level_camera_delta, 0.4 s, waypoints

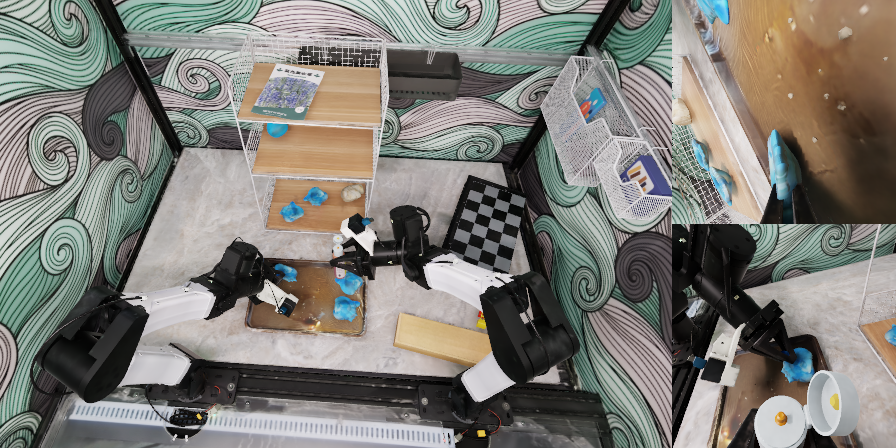R 6 734 403, -94 32 9, 16 20 97, 28. L -140 852 411, 49 71 50, -49 70 -52, 5. Camera 894, 1 83 56, 100 -1 0

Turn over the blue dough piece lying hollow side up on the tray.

R500502500499500500472 L501492504504499497495
